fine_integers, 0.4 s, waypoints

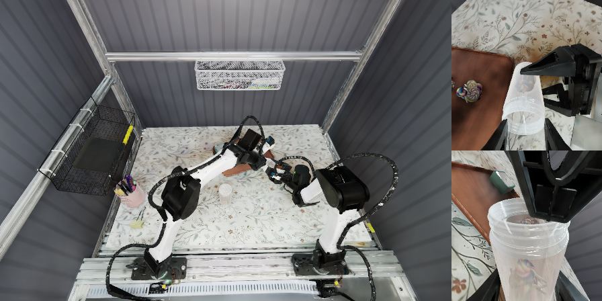R 420 -172 80, 81 55 -21, 51 -47 72, 54. L 399 -117 148, 33 -58 -74, -86 -50 1, 36. Camera -123 55 876, 63 -1 -78, -2 -100 0
42024,-17186,7995,17656,15366,18714,5398,39911,-11719,14795,22864,-13135,8728,3638

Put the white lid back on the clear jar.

42040,-17202,8005,17653,15356,18714,3994,37994,-5891,17402,23877,-12487,8143,4108
